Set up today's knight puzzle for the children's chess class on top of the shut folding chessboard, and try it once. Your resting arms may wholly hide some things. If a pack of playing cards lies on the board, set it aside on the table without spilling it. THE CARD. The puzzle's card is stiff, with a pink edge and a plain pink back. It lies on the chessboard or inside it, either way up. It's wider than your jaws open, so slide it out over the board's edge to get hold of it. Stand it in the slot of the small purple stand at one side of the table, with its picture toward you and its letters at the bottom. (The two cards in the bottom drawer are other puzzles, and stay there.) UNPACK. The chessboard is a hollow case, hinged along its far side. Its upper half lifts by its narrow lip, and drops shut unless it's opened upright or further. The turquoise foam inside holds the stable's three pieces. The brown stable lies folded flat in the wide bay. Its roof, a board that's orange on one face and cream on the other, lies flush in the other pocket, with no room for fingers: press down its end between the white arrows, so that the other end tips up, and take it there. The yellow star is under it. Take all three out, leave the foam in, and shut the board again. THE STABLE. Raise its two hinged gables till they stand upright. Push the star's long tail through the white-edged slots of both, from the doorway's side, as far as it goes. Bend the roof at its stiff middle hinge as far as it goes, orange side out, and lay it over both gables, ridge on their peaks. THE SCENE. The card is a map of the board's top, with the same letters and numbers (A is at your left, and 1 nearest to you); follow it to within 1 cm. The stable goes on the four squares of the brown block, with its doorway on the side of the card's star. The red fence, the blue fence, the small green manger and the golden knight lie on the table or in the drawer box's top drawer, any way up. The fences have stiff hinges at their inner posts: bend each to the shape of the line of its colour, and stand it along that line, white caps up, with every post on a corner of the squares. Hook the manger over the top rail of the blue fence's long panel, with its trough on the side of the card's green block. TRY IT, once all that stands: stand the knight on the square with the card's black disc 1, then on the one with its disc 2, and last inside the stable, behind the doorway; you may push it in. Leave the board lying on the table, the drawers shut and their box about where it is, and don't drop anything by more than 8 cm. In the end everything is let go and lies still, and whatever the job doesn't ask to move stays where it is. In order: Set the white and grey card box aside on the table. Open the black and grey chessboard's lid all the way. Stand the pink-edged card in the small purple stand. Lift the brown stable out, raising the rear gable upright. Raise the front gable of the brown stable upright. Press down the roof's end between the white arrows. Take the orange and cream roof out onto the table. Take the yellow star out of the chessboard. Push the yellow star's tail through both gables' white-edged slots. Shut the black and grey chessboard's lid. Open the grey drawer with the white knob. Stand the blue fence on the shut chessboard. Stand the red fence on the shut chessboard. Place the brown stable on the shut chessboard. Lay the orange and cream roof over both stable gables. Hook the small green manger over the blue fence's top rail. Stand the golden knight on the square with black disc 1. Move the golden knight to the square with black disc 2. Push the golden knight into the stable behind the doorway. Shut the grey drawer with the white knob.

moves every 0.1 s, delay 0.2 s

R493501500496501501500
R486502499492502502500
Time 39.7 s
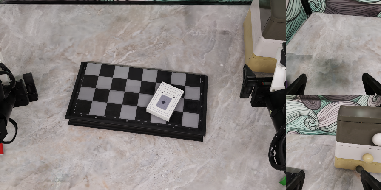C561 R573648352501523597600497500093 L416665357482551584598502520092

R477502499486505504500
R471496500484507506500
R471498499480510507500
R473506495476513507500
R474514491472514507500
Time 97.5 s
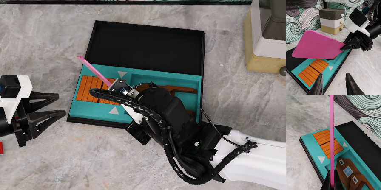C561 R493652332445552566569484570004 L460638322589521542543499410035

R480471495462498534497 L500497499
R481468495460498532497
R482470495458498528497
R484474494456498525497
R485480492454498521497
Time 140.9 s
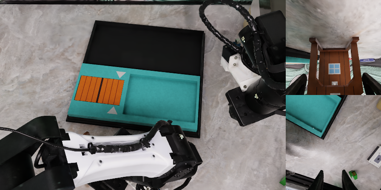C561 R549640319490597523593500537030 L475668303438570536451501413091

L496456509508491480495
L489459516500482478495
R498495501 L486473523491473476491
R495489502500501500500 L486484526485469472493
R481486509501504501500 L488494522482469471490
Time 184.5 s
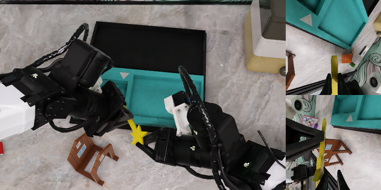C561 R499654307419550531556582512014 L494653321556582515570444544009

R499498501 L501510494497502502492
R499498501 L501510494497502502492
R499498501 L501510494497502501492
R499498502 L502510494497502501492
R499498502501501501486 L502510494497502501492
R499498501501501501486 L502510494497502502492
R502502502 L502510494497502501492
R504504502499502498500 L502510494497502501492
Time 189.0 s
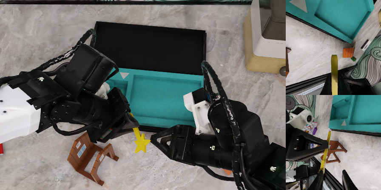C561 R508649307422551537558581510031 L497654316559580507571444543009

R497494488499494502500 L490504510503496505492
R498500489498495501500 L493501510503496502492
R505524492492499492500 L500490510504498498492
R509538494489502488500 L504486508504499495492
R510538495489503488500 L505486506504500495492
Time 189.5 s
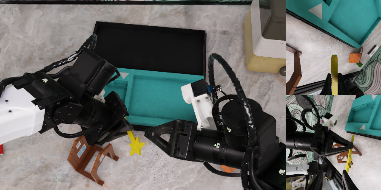C561 R504638306413536534545586522031 L493659316551585509574451545009

R511533495491503489500 L506486506503500495492
R511527496492503491500 L505487505503500495492
R509523496494503492500 L504488505502500496492
R507517497495502494500 L503490504502500497492
R505511498497501496500 L503493502
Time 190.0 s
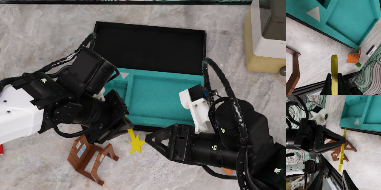C561 R505645305417545533551584516031 L494657318553584511573448544009

R502505499 L503497500
L502499499
hold
hold
R500498501
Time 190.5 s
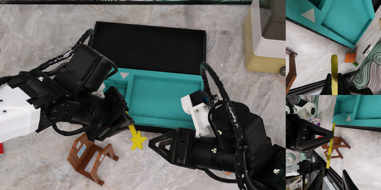C561 R507648304419549532555583513031 L494656318555583512572446543009

R500498501
hold
R500498501
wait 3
R497498500498502499500
R495496499496503498500
R494495500494505497500
R492492501493506497500
R492492503493507497500
R492496504493507497500
R491501505494506498500
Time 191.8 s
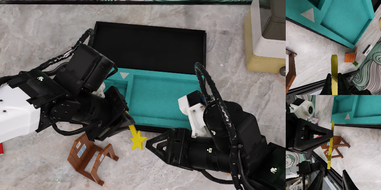C561 R505647304422553532558581507031 L495655318555583512572446543009

R490503505496504499500
R488503506498503500500
R485499508
R482496509501502503500
R481496510502501503500
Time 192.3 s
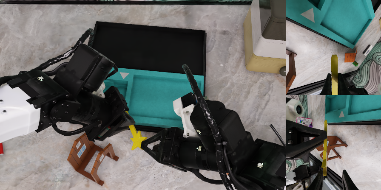C561 R503652304426559531562578500031 L494656319554583512573447543009

R483495508502501503500 L504498499
R486493506502501504500 L508496498499502496492
R488492505502501504500 L511495496499502495492
R489491504501501504500 L511495496499502494492
R489491504502501504500 L511495496499502494492
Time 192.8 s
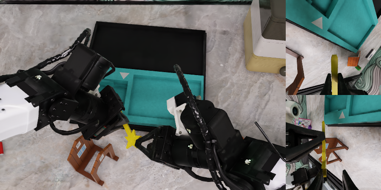C561 R500653306426559532562578499031 L491657320550585514574449545009

R490491504502500503500 L511495496499502494492
R490491504502500503500 L511495496499502494492
R490491504502500503500 L511495496499502494492
R490491504502500503500 L511495496499502494493
R490491504502500503500 L511495496499503494493
R490491504502500503500 L511495496499503494493
R490491504502500503500 L511495496499502494493
R490491504502500503500 L511495496499502494493
R490491504502500503500 L511495496498502494493
R490491504502500503500 L511495496499502494493
R494488503502500503500 L511495496499502494493
R498486503502501503500 L511495496499502494493
R499485502502501503500 L511495496499502494493
R499485502502501503500 L510495496498502495493
R497487502501500503500 L508497496498502496492
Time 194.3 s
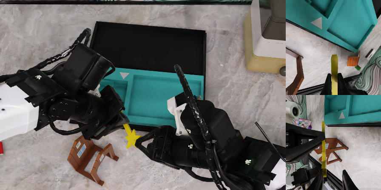C561 R501653306426559533562578499031 L492656320552584514573448544008

R495489502501500503500 L505498496
R494490503501500503500 L504499497
R494490503501500503500 L503499497
R492492503501499503500 L504499496
R490493504501499503500 L503499496
R488494504501499503500 L503499497
R486495504501499503500 L503500497
R487495503501499503500 L491505503501498505492
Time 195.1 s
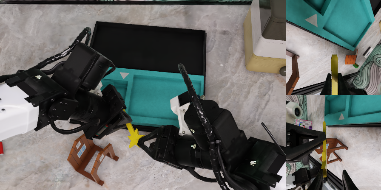C561 R501652306426559533562578499031 L496654318559580510570443543009

R488492503502500504500 L481510509502495509492
R490490504502500504500 L480511511503494510492
R492490504502500503500 L480511510503494510492
R493490504501501503500 L484510508503496509492
R494491503501501503500 L488507505502497507492
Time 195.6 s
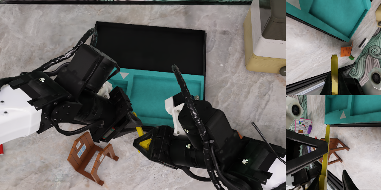C561 R499654306426559532562579500031 L498654317560579508570442543009

R494491503501501503500 L492505504502498505492
R494491503 L495503503502499503492
R495493503 L498501502
R497496502
hold
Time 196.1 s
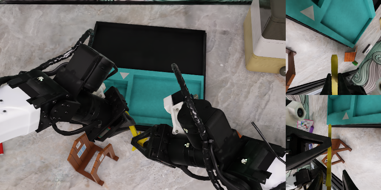C561 R498652307424557533560580500031 L495655318555583511572446544009

hold
hold
R501501499500500499468
R501500499500500499469
R501500499500500500487
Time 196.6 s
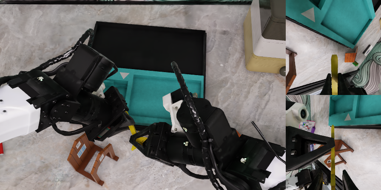C561 R497651307424556533560580500014 L494656318555583512572446544009

R500500499
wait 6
L501500500500500500516
L501500500500500500516
L500500500500500500513
hold
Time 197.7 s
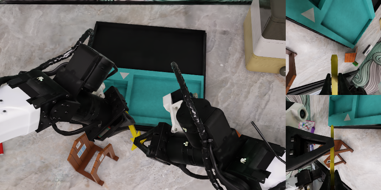C561 R497651307424556533560580500006 L495655318555583512572446543022

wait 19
R501501499504498501495
R501501497508496502495
R502503493517492505495 L496495500
R502501491525490509495 L493490500
R501498490532488510495 L487480498499499500500
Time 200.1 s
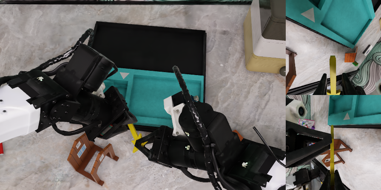C561 R499654306423554534559580505006 L494656318555583512572446544023

R497492490536487511495 L482471497
R494486490541486509495 L482471489490493502521
R494485490544487507495 L484474482481488504521
R497490487544487498495 L484489475471483506530
R500492487543488491495 L482503470465479508519
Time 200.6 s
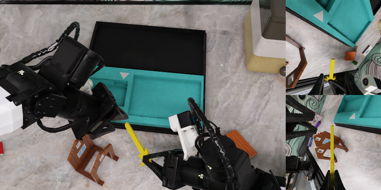C561 R502659299415537537551574543006 L488648316552585510571451550043

R500492489537489484495 L480522467462477509529
R503497490531491478495 L480533467460476510519
R505506490523492472495 L484534472466480508518
R506515491516493467495 L487532475471483507509
R508521492512492463495 L492523482479488504508
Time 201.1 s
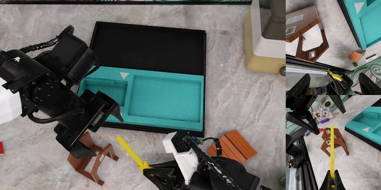C561 R502656292414534539550539577006 L481653307543589488558482579084

R511526490509491460495 L496516488485491503500
R512526490506491462495 L498510493489493502500
R513523490504492467495 L499507494492495501500
R513520493502494474495 L499506495493497501500
R511517494501496480495 L499505496494497501500
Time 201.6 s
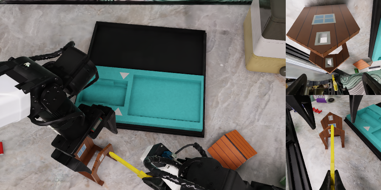C561 R502659289427559535550510586006 L479658303542589480551495586091

R508512496500498486495 L499504497494498501500
R504506498500499491495 L499504497495498501500
R501502500500499495495 L499504497495498501500
R499500500500500497495 L499502497497499501500
R498499500 L499501498
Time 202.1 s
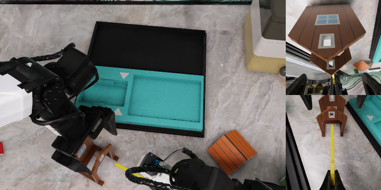C561 R505663287436569533548502588006 L479659302541588478549499587091

R498499500
hold
hold
hold
hold
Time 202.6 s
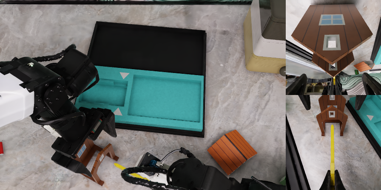C561 R505663288438571533547500588006 L479659302541588476549501587091

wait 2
L500505499
L499511498
L498517498
L499521499
L501521502
L502521503
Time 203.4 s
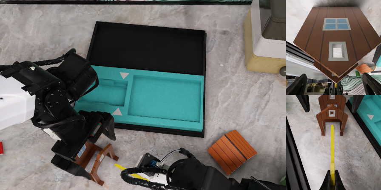C561 R505663287438571533547500588006 L478663300540588475549503587091

L502517504
L502514504
L502510504
L502508503
L501506502
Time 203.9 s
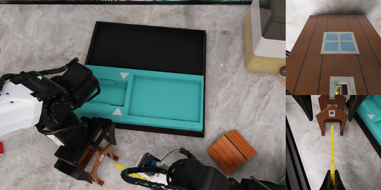C561 R505663287438571533548501588006 L478669301540588475549502587091

L501504501
L500503500
L500503500
L500503500
L500502500
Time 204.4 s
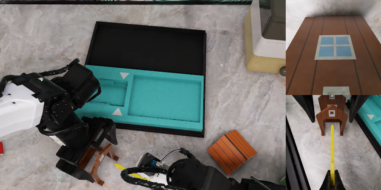C561 R505663287438571533548501588006 L479670301541588476549501587091

L500501500500500499460
L500501500500500499460
L500501500500500500460
L500501500500500500460
L500501500500500500460
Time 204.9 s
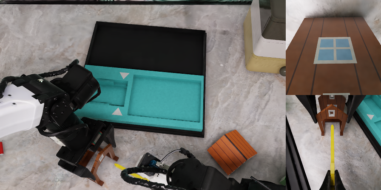C561 R505663287438571533548501588006 L479670301541588476548501588079

L500501500
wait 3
R496500502 L501501498501500502490
R493501503 L502501497502500504490
R490501504 L502501497502500505490
R490500505 L501501498502500505490
R489499505 L500500499502500504490
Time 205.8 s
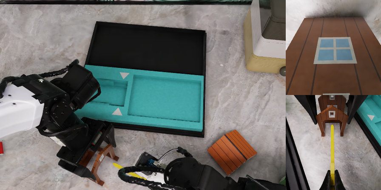C561 R503664288438571533548501588006 L479670301541588477548501588079

R489498505500501501495 L499500499502500504490
R491499504 L499500499502501504490
R494499503 L499500499502501503490
R498500502 L498500500502501503490
L498500500
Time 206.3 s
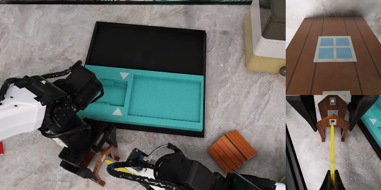C561 R499663290438571533548501588006 L480670301540589478548501588079

hold
L498500500
L498500500
L498500500
L498500500
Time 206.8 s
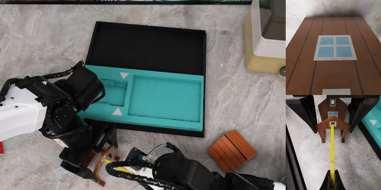C561 R499663290438571533548501588006 L480670301539589478548500588079

L498500500
L498500500
L497500500
L497500500
L497500500
L497500500
R499501501 L497500500
R498500502 L498500500
R497500503 L498500500
R495498504
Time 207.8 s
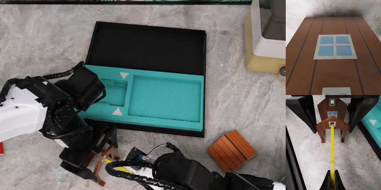C561 R499664290438571533548501588006 L480670301539590478548501588079

R494497505
R494496505
R494496505
R492495505
R492494504
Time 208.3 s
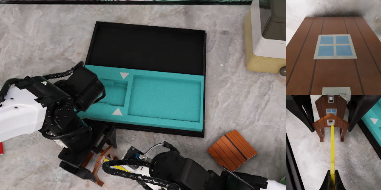C561 R498665291439572533549501587006 L479670301537590479548501588079

R493493504
R493491503501499503495 L502500501
R493491503502499503495 L502500500
R493491503502499503495 L502500500
R493491504502499503495 L502500500
R493491503501499503495 L502500500
R493491503501499503495 L502500500
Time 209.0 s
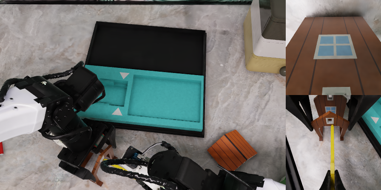C561 R498666291440573533549501587006 L479670301537590479548501588079

R494492503502499503495 L502500500
R494492502502499504495 L503500500
R494492502502500504495 L503500500
R494492502501500504495 L503500500
R494493502501500504495 L503500500
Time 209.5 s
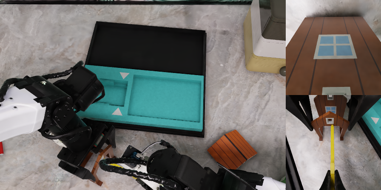C561 R498666291441574532548500588006 L478670301537590479548501588079

R494493502501500504495 L502500500
R495493502502500504495 L502500500
R495493503502500504495
R495493503502500503495
R495493502501500503495
R495493502501500503495
R495493502501500503495
R495493502501500503495 L502501500
R495494502501500503495 L502501500
R495494502501500503495 L502500500
R496494502501500503495 L502501500
R496494502501500503495 L502501499
R496494502 L502501500
R496495502 L502501499
R496495502 L502501499
R496495502 L502501499
R496495501 L502501499
R496495502 L502501499
R496495502 L502501499
R496495501 L502501499
R496495501 L502501499
R496495501 L502501499
R491495504 L502501499
R487495506 L502501499
R482495509 L502501499
R479496510 L503501497
R478496511 L506500496
R477497511502500502495 L510500493498502497490
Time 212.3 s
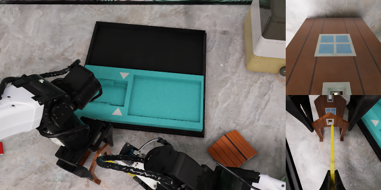C561 R496665293440573532548501588006 L476670302535592481546501589078

R476497512502500503495 L514500491497503495490
R475497513502500503495 L517500489496504493490
R476497511502499503495 L520500487495505491490
R477497511502499504495 L523500486495505490490
R478497511502499504495 L526500484494506489490
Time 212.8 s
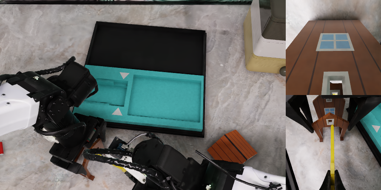C561 R491665295441574532549501587006 L472671305529595485543501590079

R479497510502499504495 L529499483494506487490
R478497511502500504495 L530499482493507487490
R478498511502500505495 L531499481493507486490
R477498511503499505495 L532499480492507485490
R476498511503499505495 L534499480492507484490
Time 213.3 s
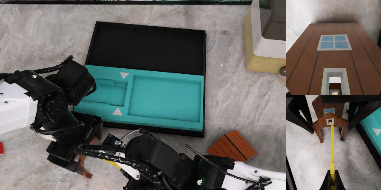C561 R489665297442575532549500587006 L470671306525596488542501591079

R477498511503499505495 L535499479492508484490
R477498511503499505495 L536499478492508483490
R482498508502499505495 L542498475490510481490
R485498507502499505495 L544498474490510480490
R485498506502499505495 L544498474490510480490
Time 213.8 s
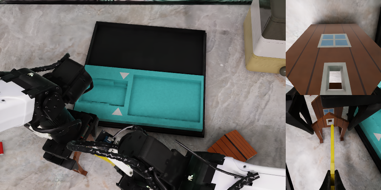C561 R486665298442575532549500587006 L467671308522597490540501592079

R485498506502499505495 L544498474490510480490
R485498507502500505495 L544498474490510480490
R485498507502500505495 L544498474490510480490
R485498506502499505495 L544498474490510480490
R485498507502499505495 L544498474490510480490
R485498506502499505495 L544498474490510480490
R485498506502499505495 L544498474490510480490
R485498506502500505495 L544498474490510480490
R485498507502500505495 L544498474490510480490
R485498507502500505495 L544498474490510480490
R485498507502499505495 L544498474490510480515
R485498506502499505495 L544498474490510480515
R485498506502500505495 L544498474490510480513
R507521496497500494495 L525495487493504487500
R516532491495499489495 L512495495496500491500
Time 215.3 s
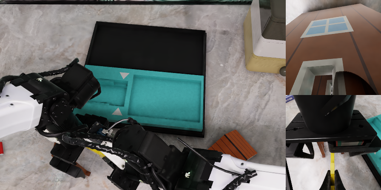C561 R478656302432564537549502587006 L475672302530594482548501588091

R517530492496499489495 L509495496496500493500
R517528491496499490495 L502494500497500493500
R517526491496499491495 L492493505497499495500
R516523491496500491495 L477492513498499497500
R516522492496500491495 L463491520
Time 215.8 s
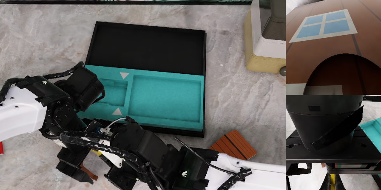C561 R479658302433565536548501588006 L479670301539589478549500587091

R516522492496500491495 L454491522500499501500
R517522493495500490495 L452489522
R517523492495500490495 L455490518500502503500
R517523492495500490495 L459491514499503503500
R517522492495500490495 L466494509499504504500
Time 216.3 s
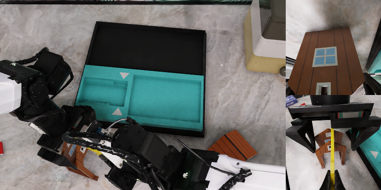C561 R479658302432563537548501588006 L466668310545587478545499589091

R516519493496500490495 L471496506499503505500
R512515495496500492495 L478498503500503506500
R512515494496500492495 L481498502500502506500
R512514495496500492495 L484498501500501507500
R510513494497500493495 L485499501500500507500
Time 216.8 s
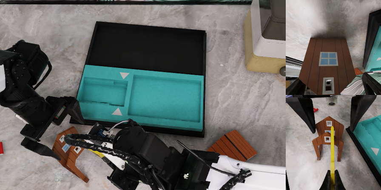C561 R480661302434566536549501587006 L460667313547585477548498588091

R508511494497500494495 L486499502500499507500
R506509494497499496495 L486499503500499507500
R504507495498499497495 L486499503500499507500
R501503496 L487499503500499507500
R495495501501500503495 L490500501500500505500
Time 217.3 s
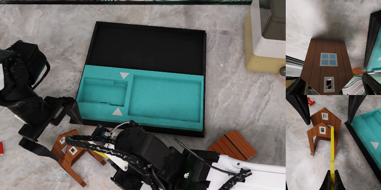C561 R484665300440573533549501587006 L458666313546586476548499588091

R490489505503500506495 L494501499500500504500
R490488506504501506495 L496501499
R490488506504501506495
R491489506503501505495
R494492505502501504495
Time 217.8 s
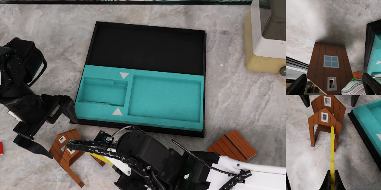C561 R485666299440574532548501588006 L455666314541588477548501588091

R496494504502501502495 L502499499
R498496503 L502499499
R499497503
R499498502
R499498501
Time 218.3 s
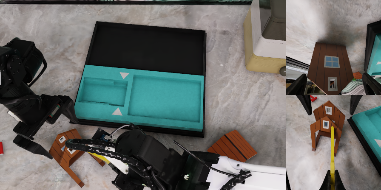C561 R483664300438571533548501588006 L455666314541588477548501588091

R499498501
R499498501
hold
hold
hold
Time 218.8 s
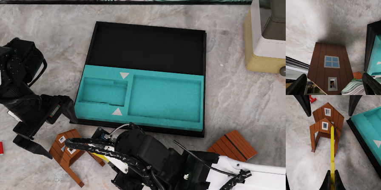C561 R483664300438571534549500587006 L455666314541588477548501588091

hold
hold
hold
hold
hold
hold
